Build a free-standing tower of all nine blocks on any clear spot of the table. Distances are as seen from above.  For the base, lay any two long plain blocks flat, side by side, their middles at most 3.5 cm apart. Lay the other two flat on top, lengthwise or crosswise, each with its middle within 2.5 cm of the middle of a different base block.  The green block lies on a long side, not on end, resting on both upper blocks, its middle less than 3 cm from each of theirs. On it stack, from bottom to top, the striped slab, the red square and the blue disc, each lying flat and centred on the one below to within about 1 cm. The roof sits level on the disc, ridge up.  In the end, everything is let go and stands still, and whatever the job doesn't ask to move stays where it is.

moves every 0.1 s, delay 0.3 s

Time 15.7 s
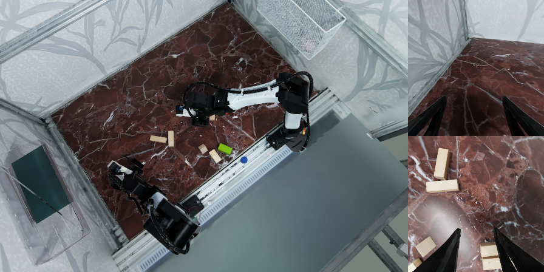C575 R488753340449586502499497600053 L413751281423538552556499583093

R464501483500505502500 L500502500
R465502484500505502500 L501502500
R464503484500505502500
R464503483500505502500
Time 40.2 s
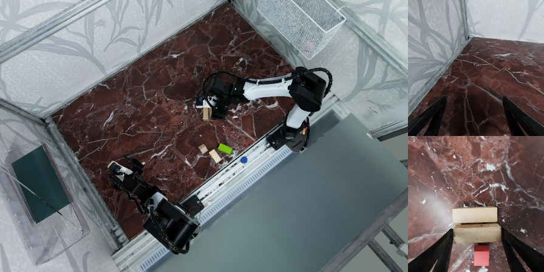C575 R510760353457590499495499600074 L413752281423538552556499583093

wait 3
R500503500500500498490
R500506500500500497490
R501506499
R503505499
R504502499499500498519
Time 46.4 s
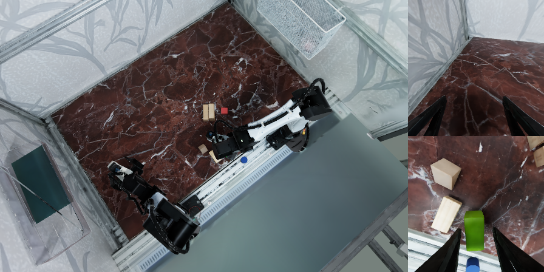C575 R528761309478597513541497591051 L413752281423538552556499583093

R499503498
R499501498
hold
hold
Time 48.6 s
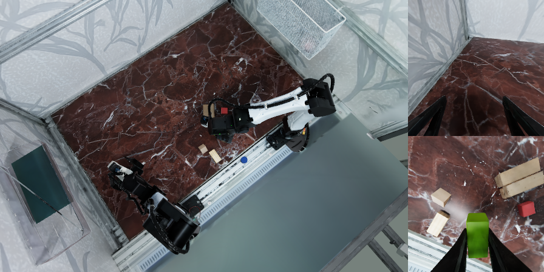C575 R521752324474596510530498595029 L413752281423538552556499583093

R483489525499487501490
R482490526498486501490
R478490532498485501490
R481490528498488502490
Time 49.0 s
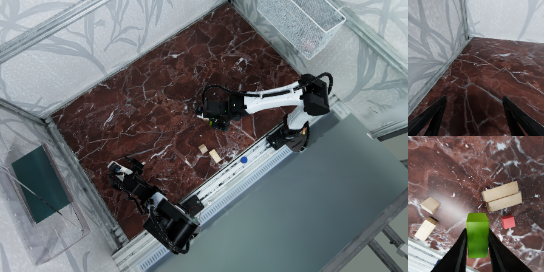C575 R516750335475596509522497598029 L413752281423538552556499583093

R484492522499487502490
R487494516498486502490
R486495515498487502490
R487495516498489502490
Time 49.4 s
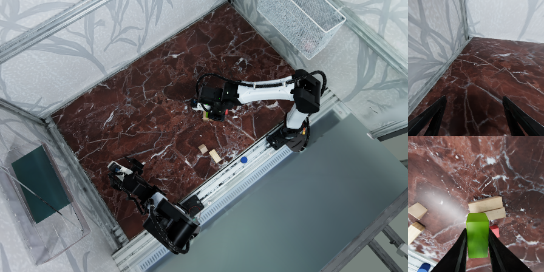C575 R511750346475597507513497599029 L413752281423538552556499583093

R489493510498491503490
R491495505498491503490
R493497501498492503490
R492499501498492503490
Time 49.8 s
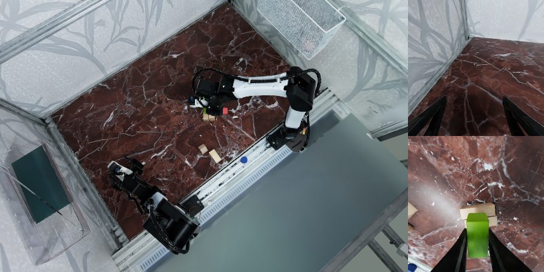C575 R508751351476597504503496600029 L413752281423538552556499583093

R492501502498493503490
R492500502498494504490
R493500502498496504490
R494501500498497503490
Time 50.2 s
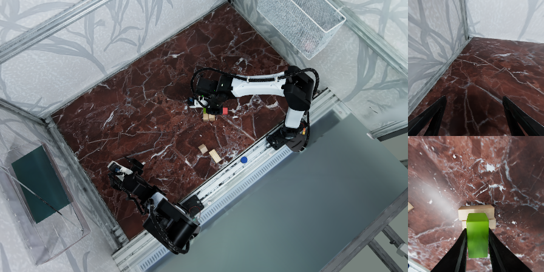C575 R508752352476597503496496600029 L413752281423538552556499583093

R496501500497498503490
R496500499497498502490
R497499499497499502490
R496498500497499502490
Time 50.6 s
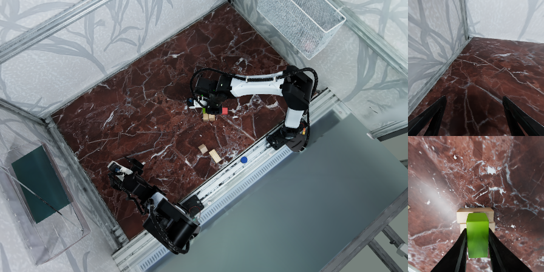C575 R507754352475597503493495600029 L413752281423538552556499583093

R496497500497499503490
R496497500497499503490
R496497500498499502490
R497497499
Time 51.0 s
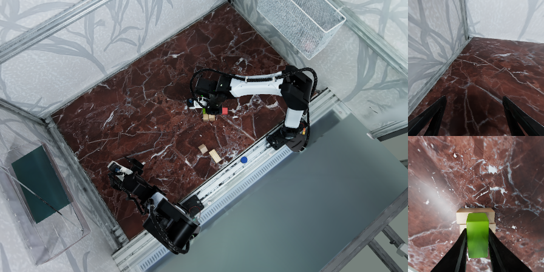C575 R507754352476597502492496600029 L413752281423538552556499583093

R498497499
R498497499
R498498500
R499497501
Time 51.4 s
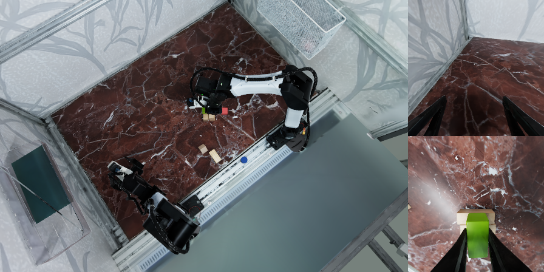C575 R506754352474597500491498600029 L413752281423538552556499583093

R499498501
R499498500
R499498500
hold
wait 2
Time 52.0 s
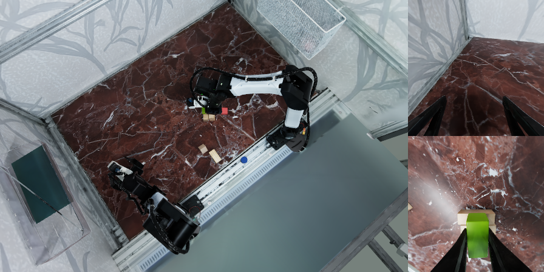C575 R506754352474596499491498600029 L413752281423538552556499583093

hold
R502506500499501498490
R504511501499501497490
R503511501499501497490
R503509501
R502505501500500499534
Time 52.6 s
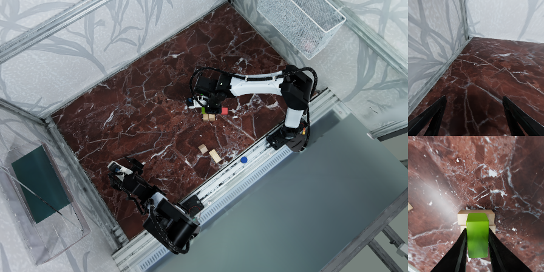C575 R506754352474597499491498600029 L413752281423538552556499583093

R502503501500500499534
R502502501500501499523
R502501501
R502492502501501502500
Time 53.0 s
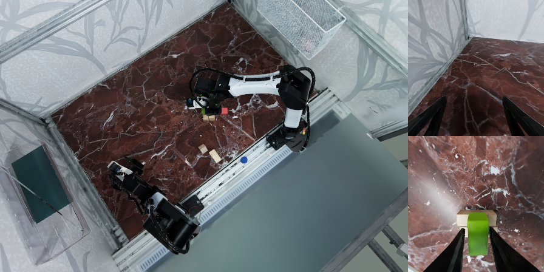C575 R506756352476597499491499600050 L413752281423538552556499583093

R502483502501500505500
R502467499501509506500
R502452496501517507500
R504454482501521505500
R505462470500522503500
R509474460499522500500
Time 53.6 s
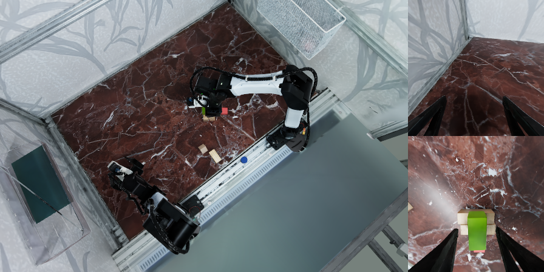C575 R506754352474597500492498600061 L413752281423538552556499583093

R510485473499518498500
R510491476500519499496
R509495473501520500500
R509497465501522501500
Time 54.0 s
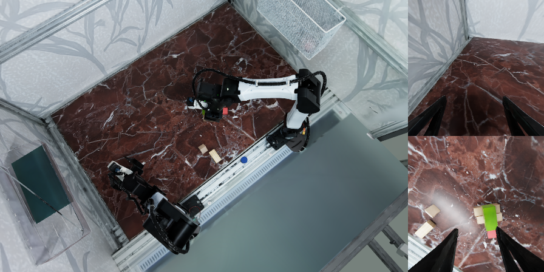C575 R507742342471596504510499600061 L413752281423538552556499583093

R509498470500518501500
R511503474500519501500
R512508475500521500500
R512511468501523500500
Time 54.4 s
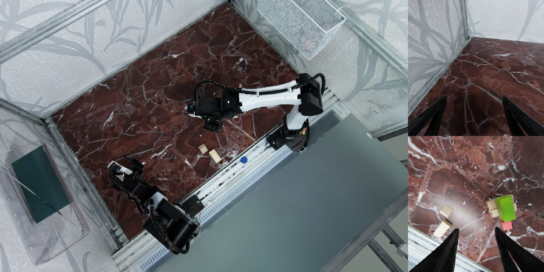C575 R508741332473596507522499598058 L413752281423538552556499583093

R509509473501518501500
R509515476501519500500
R509522478501521499500
R509527474502522499500
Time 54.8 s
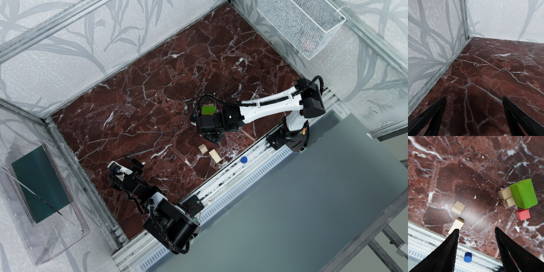C575 R511742319474596509537502593058 L413752281423538552556499583093

R508523477502518500500
R505521483501519501500
R503519489501520502500
R503519491502520502500
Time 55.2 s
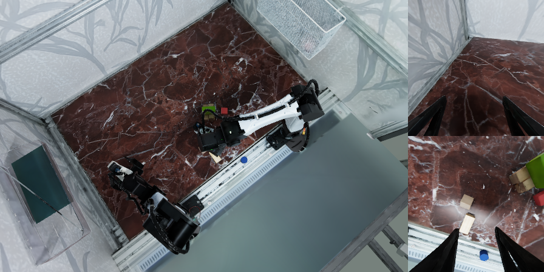C575 R514747308477597512550502586058 L413752281423538552556499583093

R504519491502517501500
R503514495502512501500
R502512499502513501500
R502512502503514501500
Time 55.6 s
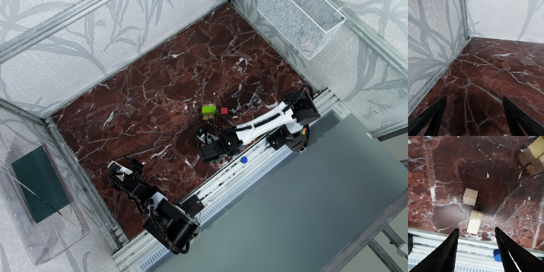C575 R515752302479597514563503577058 L413752281423538552556499583093

R503513501503514501500
R503512500503514501500
R502510500503512502500
R501510502503512502500
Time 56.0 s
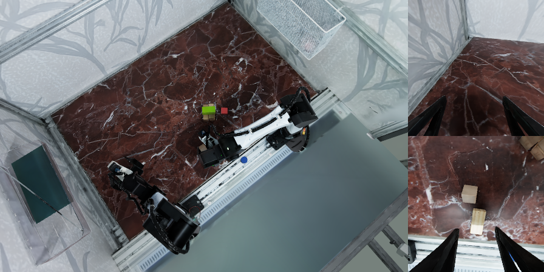C575 R516755300481597515572503570058 L413752281423538552556499583093

R501510503503511502500
R501508504503509501500
R502506505504506501500
R502505505504503501500
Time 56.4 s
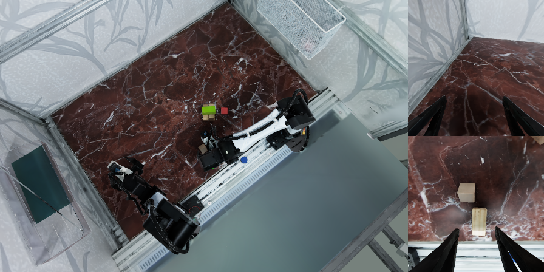C575 R516757298482597516579504562058 L413752281423538552556499583093

R502504505504502501500
R502504505504502500500
R503504505504501500500
R503504505504501500500
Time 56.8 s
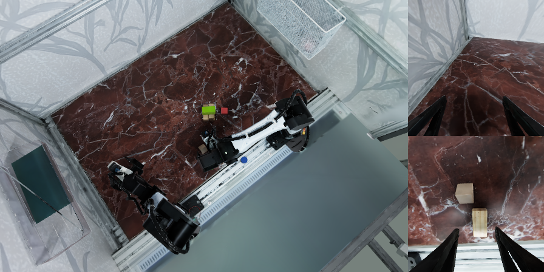C575 R516758298482597517582505557058 L413752281423538552556499583093

R503503504503500500500
R503503503
R502502502
hold
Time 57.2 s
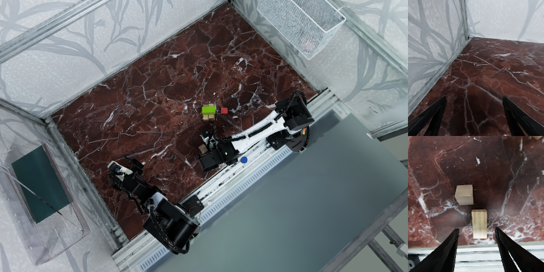C575 R516758298482597518582505557058 L413752281423538552556499583093

hold
hold
hold
hold
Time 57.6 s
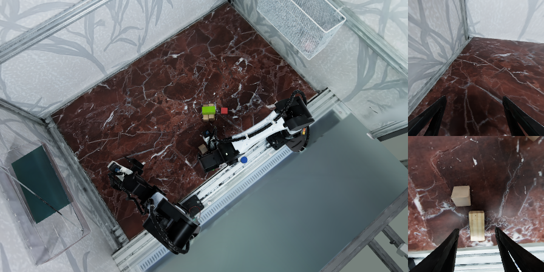C575 R517759299482596520582503557058 L413752281423538552556499583093

hold
R501504499501499497500
R501507499502498495500
R501510499503497493500
R500505498502497495500
R499502498501498497500
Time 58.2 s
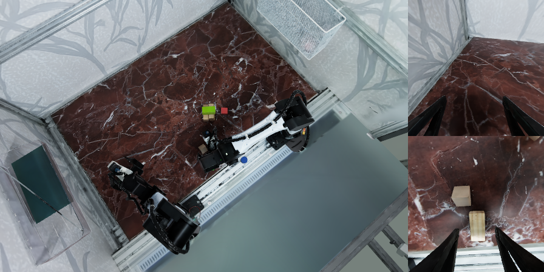C575 R517760299482596521582503557058 L413752281423538552556499583093

R499501498
R498504498
R498506499
R498504498
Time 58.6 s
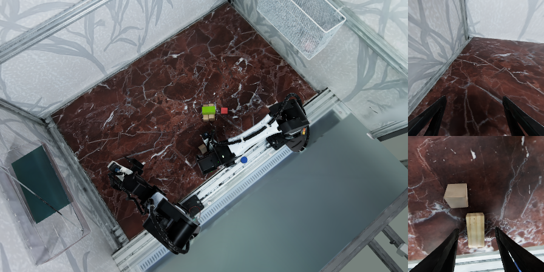C575 R517763299486596523582498557058 L413752281423538552556499583093

R498502498
R499501499
hold
hold
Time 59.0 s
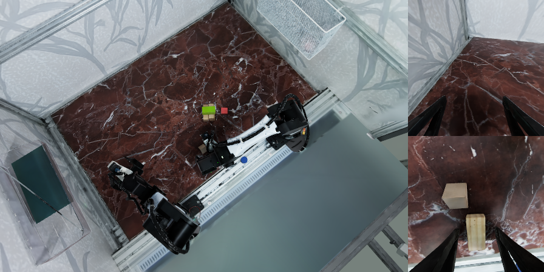C575 R517764299487596523582497557058 L413752281423538552556499583093

R499501499500498500460
R499501499499499500460
R499500499499499500477
R500500500499500500490
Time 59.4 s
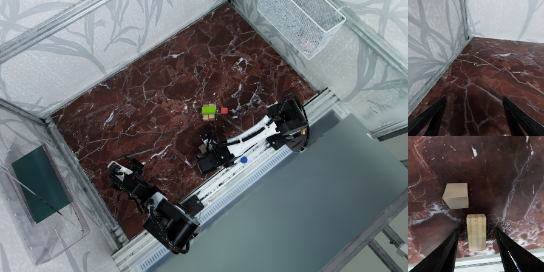C575 R517765299487596523582497558049 L413752281423538552556499583093

R500491500498501502490
R500481500497502505490
R500465503498494504490
R499449506498486504490
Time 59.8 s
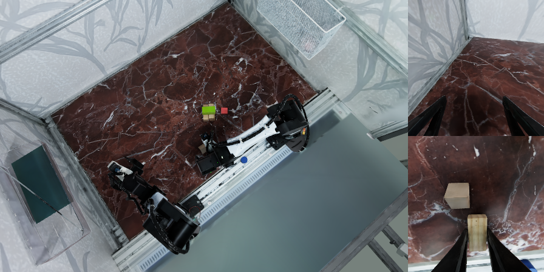C575 R517765299486596523581498559028 L413752281423538552556499583093

R497440517499480502490
R494438526499476501490
R493449537500477500490
R496460541500477499490
R498470535500479499490
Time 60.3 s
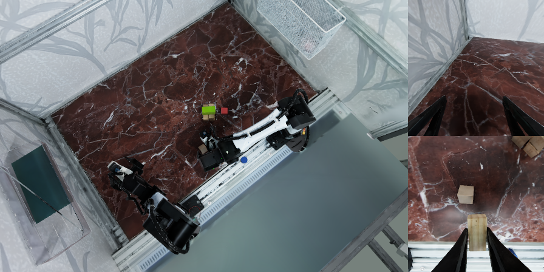C575 R517756300482596520574500567028 L413752281423538552556499583093

R496476533499478500490
R493477534499478501490
R491478533499479503490
R490480535499479503490
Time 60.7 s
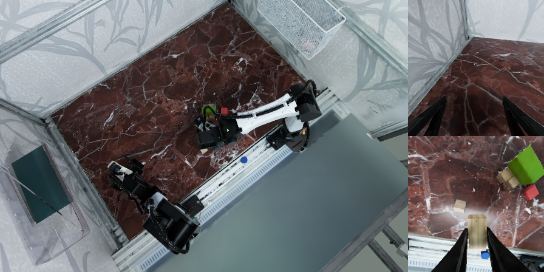C575 R514744315481597517559497581028 L413752281423538552556499583093

R489482536498478504490
R488483533498479505490
R486486534498479506490
R484489534498477507490
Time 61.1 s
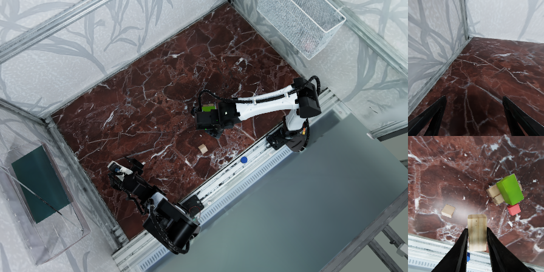C575 R512742328482597514544495590028 L413752281423538552556499583093

R483490532498479507490
R483494529499479507490
R483498523499480506490
R484500517499481506490
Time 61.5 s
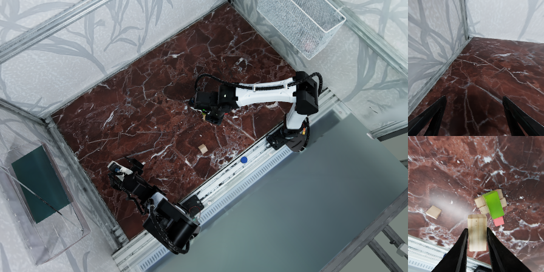C575 R511742341481598510528496596028 L413752281423538552556499583093

R485499515499484506490
R485495510499489506490
R486497506499490506490
R487498503498490506490
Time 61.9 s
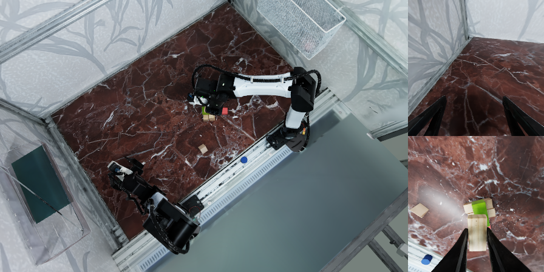C575 R509744350479598506512496599028 L413752281423538552556499583093

R489500502498490506490
R491502502498491505490
R492503501498492505490
R494505500498495504490
